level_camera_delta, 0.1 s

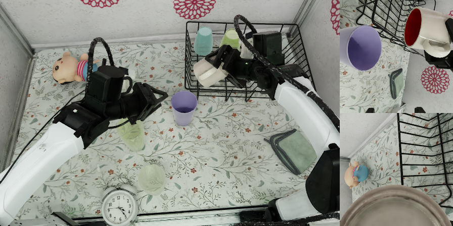R 134 609 484, -58 58 58, 66 75 -9, 85. L -40 587 352, 72 52 46, 50 -85 18, 36. Camera 835, -2 88 47, 100 2 0

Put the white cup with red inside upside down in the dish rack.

R519503527502499484478 L498536499493503524501
